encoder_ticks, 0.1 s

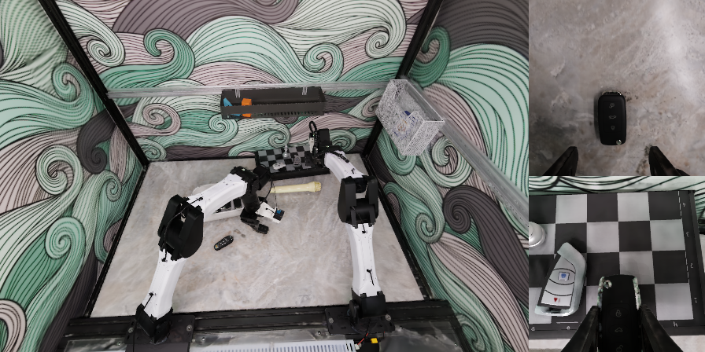R joints 4 143 124 -32 -1 0, 633 -257 89, 64 6 -77, 8 -100 0, 32. L joints -38 132 112 -69 12 76, 334 -2 70, -10 -18 -98, -91 41 2, 59. Camera -108 -21 856, 65 -1 -76, -4 -100 -2
2094,3670,3454,1688,2041,2044,32,1621,3546,3324,1261,2181,2909,59

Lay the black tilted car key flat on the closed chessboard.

2088,3667,3461,1714,2039,2045,22,1621,3546,3324,1260,2181,2909,59
